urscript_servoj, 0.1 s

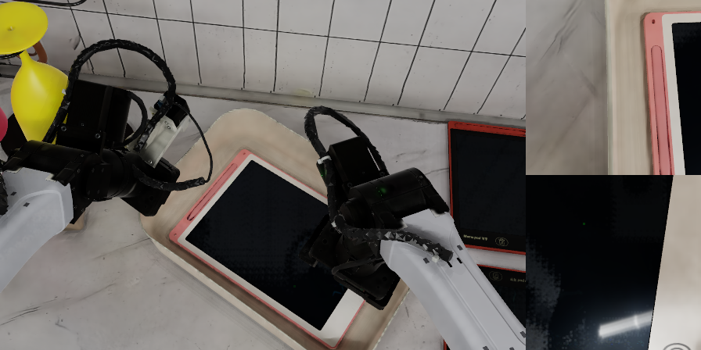R joints 28 145 134 -73 -3 54, 445 -56 32, 4 9 -100, -43 -90 -10, 74. L joints -7 126 100 -32 12 18, 540 204 76, 49 -29 -82, -49 -87 1, 3. Camera 160 24 766, 50 6 -86, 13 -99 1
servoj([0.4837, 2.5329, 2.3306, -1.2799, -0.0487, 0.9411]) # right
rq_move(50) # right
servoj([-0.1196, 2.1986, 1.7520, -0.5577, 0.2157, 0.3069]) # left
rq_move(247) # left

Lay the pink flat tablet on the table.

servoj([0.4761, 2.5356, 2.3342, -1.3141, -0.0473, 0.9512]) # right
rq_move(48) # right
rq_move(255) # left
